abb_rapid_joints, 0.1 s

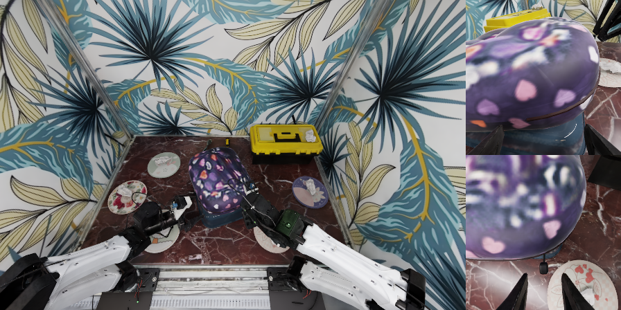R joints 51 56 48 -46 20 25, 210 -138 165, 59 21 -78, 34 -94 1, 36. L joints -34 65 11 38 23 13, 229 69 127, 50 -83 -26, -86 -50 -9, 81. Camera -38 -61 799, 62 -2 -78, -1 -100 1
T_ROB_R: MoveAbsJ [51.0,56.4,47.6,-46.0,19.9,24.7], vmax, fine, tool0;
T_ROB_R: g_MoveTo 36.4;
T_ROB_L: MoveAbsJ [-33.6,64.6,11.3,37.5,23.4,12.9], vmax, fine, tool0;
T_ROB_L: g_MoveTo 81.1;

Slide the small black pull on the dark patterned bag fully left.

T_ROB_R: MoveAbsJ [50.0,57.5,45.6,-42.1,19.2,23.3], vmax, fine, tool0;
T_ROB_R: g_MoveTo 36.2;
T_ROB_L: MoveAbsJ [-33.6,65.2,12.4,39.2,21.6,11.7], vmax, fine, tool0;
T_ROB_L: g_MoveTo 79.7;
